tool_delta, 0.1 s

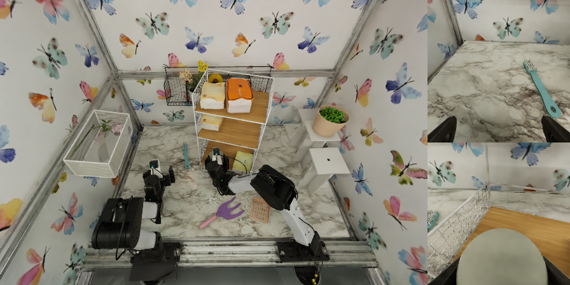R 10 815 562, -5 28 96, 100 -2 6, 75. L -270 788 469, -11 30 95, 99 -1 12, 89. Camera 896, 0 77 63, 100 1 0

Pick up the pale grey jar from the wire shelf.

R501500500500501501494
